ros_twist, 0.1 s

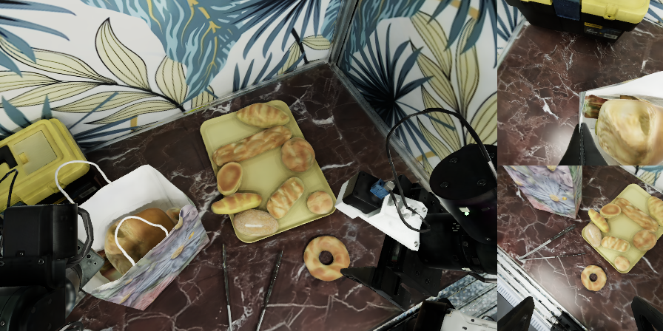R 191 -174 357, 44 38 -82, 64 -77 -1, 94. L 365 227 260, 48 23 -85, 45 -89 1, 2. Camera 159 1 774, 41 -19 -89, -43 -90 -1

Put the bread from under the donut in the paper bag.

right_twist: {linear: {x: 0.000, y: 0.000, z: 0.000}, angular: {x: 0.00, y: 0.00, z: 0.00}}
right_gripper: {position: 0.093}
left_twist: {linear: {x: 0.000, y: -0.003, z: 0.003}, angular: {x: 0.00, y: 0.00, z: 0.00}}
left_gripper: {position: 0.000}
